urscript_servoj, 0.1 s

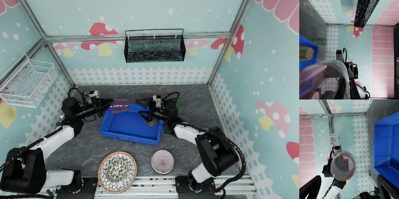R joints 26 88 42 42 -38 90, 338 -17 243, 42 90 -7, -7 -4 -100, 92. L joints -6 77 40 37 56 -91, 342 128 289, 47 -88 -1, 2 0 100, 5. Camera -129 -76 880, 63 0 -77, -1 -100 -1
servoj([0.4593, 1.5409, 0.7312, 0.7383, -0.6686, 1.5785]) # right
rq_move(4) # right
servoj([-0.1087, 1.3367, 0.7014, 0.6393, 0.9815, -1.5908]) # left
rq_move(241) # left

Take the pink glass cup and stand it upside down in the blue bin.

servoj([0.4746, 1.5363, 0.7448, 0.8027, -0.6802, 1.5756]) # right
rq_move(2) # right
servoj([-0.1153, 1.3460, 0.7192, 0.7025, 1.0101, -1.6160]) # left
rq_move(255) # left
